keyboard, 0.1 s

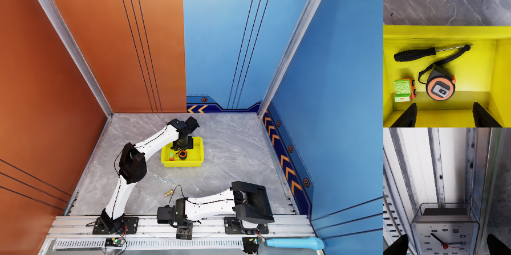R -26 851 131, 3 100 0, 6 0 100, 88. L -49 777 504, 0 97 23, 100 -1 2, 68. Camera 878, 0 76 65, 100 0 0

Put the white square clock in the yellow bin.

R> x6 L> d1 r2
